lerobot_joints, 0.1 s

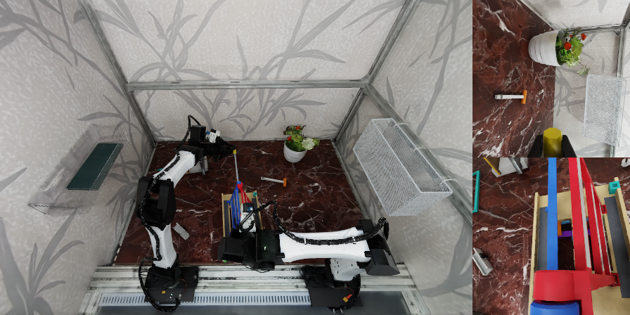R joints 86 92 74 -51 41 79, 131 44 188, 68 24 -69, 8 -96 -25, 7. L joints -12 112 90 -14 50 -56, 477 69 228, 34 -86 -38, 5 -38 92, 13. Camera -119 46 888, 64 1 -77, 0 -100 -1
{"right_j1.pos": 86.2, "right_j2.pos": 91.9, "right_j3.pos": 74.5, "right_j4.pos": -50.8, "right_j5.pos": 41.4, "right_j6.pos": 79.2, "right_grip.pos": 8, "left_j1.pos": -12.3, "left_j2.pos": 112.3, "left_j3.pos": 90.3, "left_j4.pos": -13.8, "left_j5.pos": 50.2, "left_j6.pos": -55.6, "left_grip.pos": 14}

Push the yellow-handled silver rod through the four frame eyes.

{"right_j1.pos": 86.2, "right_j2.pos": 91.9, "right_j3.pos": 74.5, "right_j4.pos": -50.8, "right_j5.pos": 41.4, "right_j6.pos": 79.2, "right_grip.pos": 0, "left_j1.pos": -12.5, "left_j2.pos": 111.0, "left_j3.pos": 90.0, "left_j4.pos": -13.7, "left_j5.pos": 50.3, "left_j6.pos": -56.0, "left_grip.pos": 0}
